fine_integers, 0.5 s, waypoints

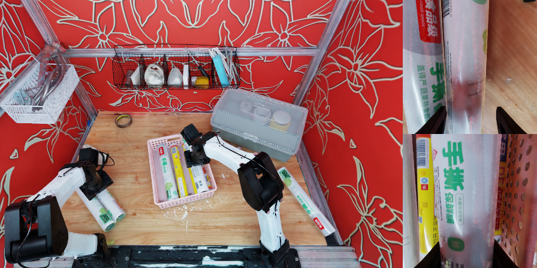R 367 -20 79, 28 19 -94, 29 -95 -10, 48. L 251 374 48, 18 17 -97, 72 -69 2, 61. Camera -138 -59 874, 64 1 -77, 0 -100 -1
36660,-2047,7885,-29271,-4121,-4620,4783,25075,37433,4816,-27929,-11953,-3634,6091

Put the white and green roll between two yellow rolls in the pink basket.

38162,-2621,5521,-29784,-3597,-3405,3625,26169,36958,1901,-27815,-12021,-3881,5874
